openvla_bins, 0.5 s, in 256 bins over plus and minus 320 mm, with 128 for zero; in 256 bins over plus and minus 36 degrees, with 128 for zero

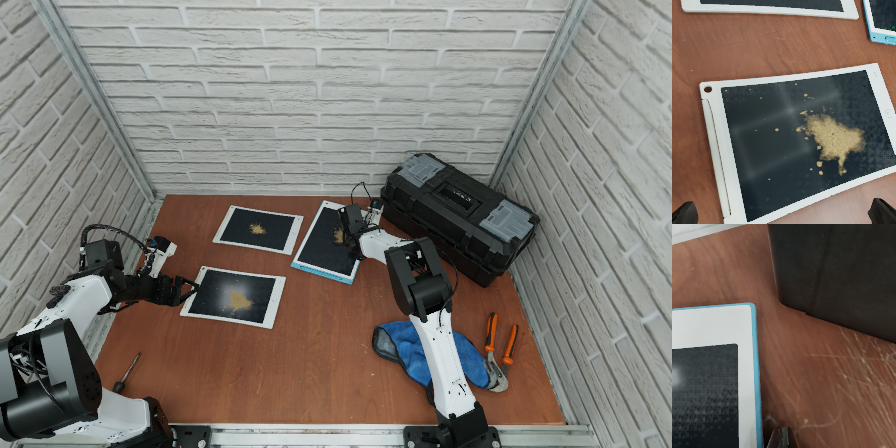R 115 29 1118, 33 -10 94, 91 31 -29, 0. L -383 150 881, 45 9 89, 88 10 -46, 91. Camera 891, 1 -64 -77

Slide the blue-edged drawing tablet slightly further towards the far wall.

122 119 135 128 128 128 0 128 128 128 128 128 128 252
